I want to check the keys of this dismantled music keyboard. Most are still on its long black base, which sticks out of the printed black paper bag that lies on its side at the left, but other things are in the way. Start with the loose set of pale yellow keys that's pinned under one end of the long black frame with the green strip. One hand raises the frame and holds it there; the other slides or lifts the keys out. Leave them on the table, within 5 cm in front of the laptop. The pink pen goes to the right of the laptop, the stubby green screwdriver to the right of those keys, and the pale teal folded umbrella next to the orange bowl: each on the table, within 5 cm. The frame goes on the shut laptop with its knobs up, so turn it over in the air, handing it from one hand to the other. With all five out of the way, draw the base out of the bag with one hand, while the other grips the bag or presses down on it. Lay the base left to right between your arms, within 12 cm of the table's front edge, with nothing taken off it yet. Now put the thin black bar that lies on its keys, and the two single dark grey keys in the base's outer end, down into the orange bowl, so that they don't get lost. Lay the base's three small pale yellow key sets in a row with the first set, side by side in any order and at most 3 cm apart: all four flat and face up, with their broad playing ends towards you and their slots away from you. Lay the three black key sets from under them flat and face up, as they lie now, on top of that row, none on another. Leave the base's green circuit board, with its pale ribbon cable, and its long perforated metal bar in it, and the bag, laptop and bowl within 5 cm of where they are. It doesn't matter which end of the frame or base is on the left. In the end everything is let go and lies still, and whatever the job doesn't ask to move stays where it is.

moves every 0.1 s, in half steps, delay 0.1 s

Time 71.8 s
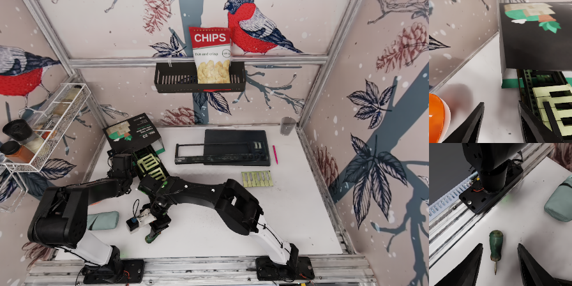C549 R436699315453577456432499573053 L392697385454559566583502556050

R504510480492494497500 L503496509
R504506487494496498500 L503498505
R503502491 L501498504
hold
hold
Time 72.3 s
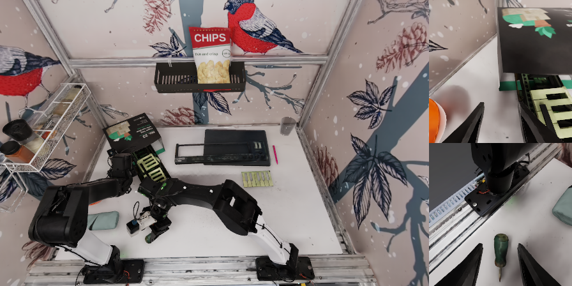C549 R437700313454575453430502571053 L392697386454558567583500556050

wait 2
R496520499
R492536497
R492538497
R496544499
R500540500
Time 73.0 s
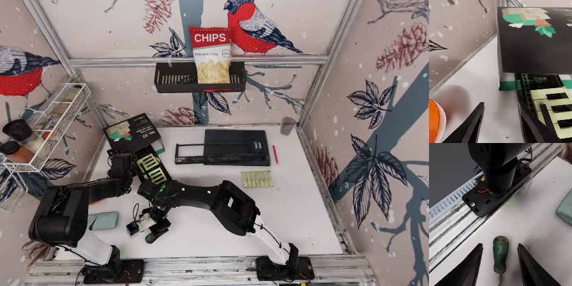C549 R436704312455575452429502571053 L392697386454558567583500556050

R499534502
R499532504
R497528503
R499528504
R501528503
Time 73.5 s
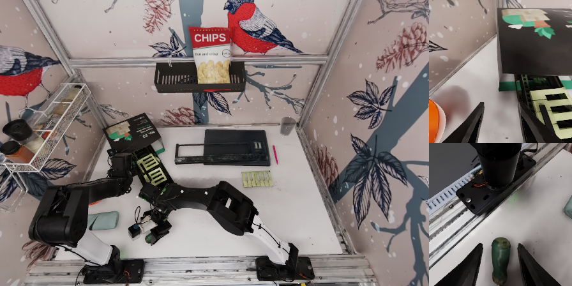C549 R436709312454575453429502571053 L392697386454558567583500556050

R502530501
R502524501
R501518503
R501512503
R501510503
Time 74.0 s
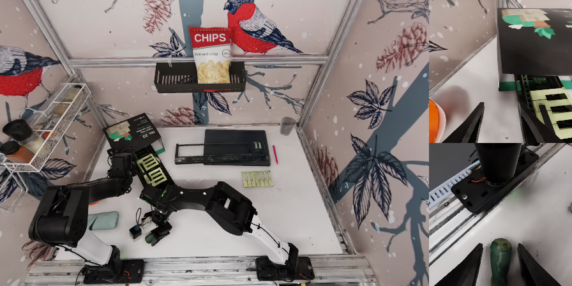C549 R436711312454575453429501571053 L392697386454558567583500556050

R502510501
R502510501
R502510501
R502508501
R502504501
